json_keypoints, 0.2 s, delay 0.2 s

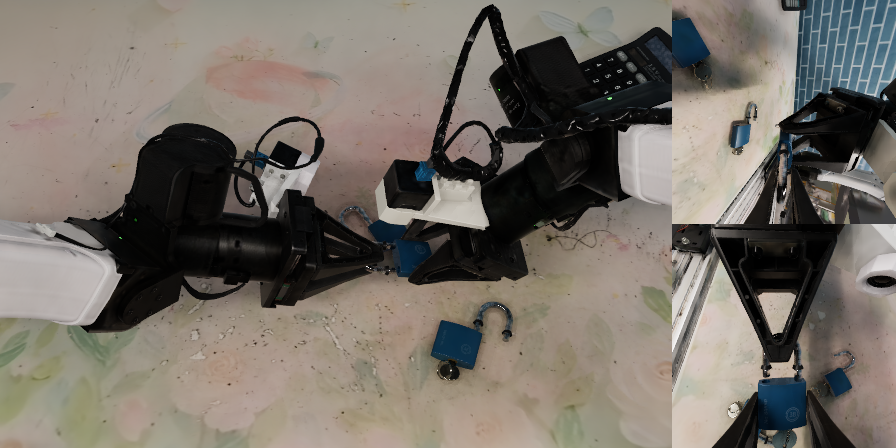R 246 -77 118, -4 69 -73, 99 11 5, 37. L 238 -26 129, 12 -93 -34, 4 -33 94, 12. Camera -117 -12 716, 56 2 -83, 2 -100 -1
{"right": {"points": [251.6, -159.3, 205.7, 217.9, -80.2, 117.2, 274.9, -73.9, 119.8]}, "left": {"points": [223.7, 86.1, 169.3, 238.2, -31.5, 144.2, 237.0, -20.7, 113.7]}}

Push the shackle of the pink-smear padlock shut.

{"right": {"points": [249.4, -149.3, 210.6, 234.8, -66.5, 124.4, 254.6, -64.5, 125.3]}, "left": {"points": [225.2, 77.8, 167.0, 238.6, -37.9, 136.4, 240.2, -31.0, 117.7]}}
